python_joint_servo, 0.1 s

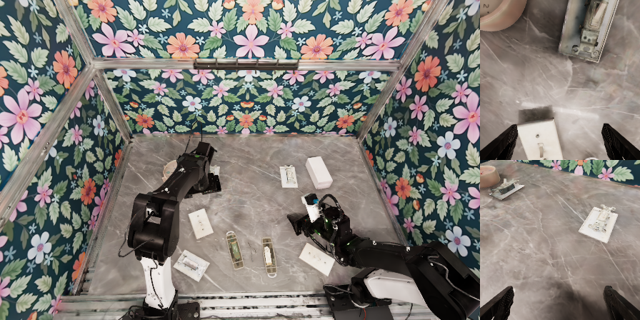R joints 24 70 8 33 -1 1, 281 -173 79, 79 37 -48, 42 -91 -1, 91. L joints -20 112 88 -55 -1 -26, 391 179 93, 18 -1 -98, 13 -99 4, 86. Camera -108 106 923, 61 -8 -79, -11 -99 2
right.servo_j([0.427, 1.225, 0.147, 0.577, -0.016, 0.014])
right.gripper.move(0.091)
left.servo_j([-0.345, 1.955, 1.530, -0.960, -0.020, -0.461])
left.gripper.move(0.086)

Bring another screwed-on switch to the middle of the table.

right.gripper.move(0.092)
left.servo_j([-0.350, 1.861, 1.411, -1.083, 0.051, -0.527])
left.gripper.move(0.087)
